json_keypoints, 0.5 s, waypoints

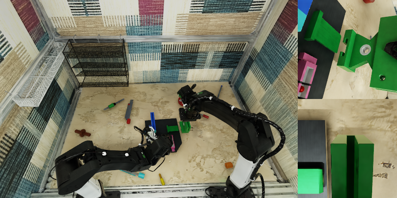R 352 -144 116, 26 1 -97, 4 -100 0, 20. L 238 -33 121, 72 -50 -48, 23 -48 84, 23. Camera -147 70 872, 65 -2 -76, -4 -100 -1
{"right": {"points": [321.3, -144.6, 232.3, 351.1, -123.6, 116.3, 352.8, -163.6, 116.4]}, "left": {"points": [152.2, 27.0, 178.9, 243.2, -43.6, 138.8, 233.2, -22.9, 102.6]}}

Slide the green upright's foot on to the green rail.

{"right": {"points": [319.1, -143.6, 231.0, 349.4, -129.6, 115.1, 350.6, -154.8, 115.1]}, "left": {"points": [152.2, 26.9, 178.9, 243.1, -43.6, 138.7, 233.2, -23.2, 102.8]}}
